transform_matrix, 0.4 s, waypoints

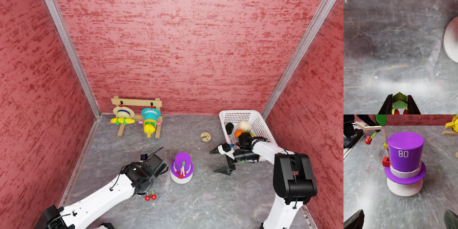R 322 -141 132, -4 93 -36, 100 5 1, 90. L 214 167 120, 35 0 -94, 14 -99 6, 15. Camera -97 72 888, 69 0 -72, 1 -100 2
right matrix: -0.027 0.999 -0.044 0.322 0.361 0.051 0.931 -0.141 0.932 0.009 -0.362 0.132; gripper: 0.090
left matrix: 0.925 0.141 0.354 0.214 0.153 -0.988 -0.005 0.167 0.349 0.058 -0.935 0.120; gripper: 0.015

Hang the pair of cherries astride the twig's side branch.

right matrix: -0.027 0.999 -0.045 0.322 0.360 0.052 0.932 -0.141 0.933 0.009 -0.361 0.132; gripper: 0.091
left matrix: 0.702 0.101 0.705 0.207 0.112 -0.993 0.032 0.113 0.704 0.056 -0.708 0.166; gripper: 0.000
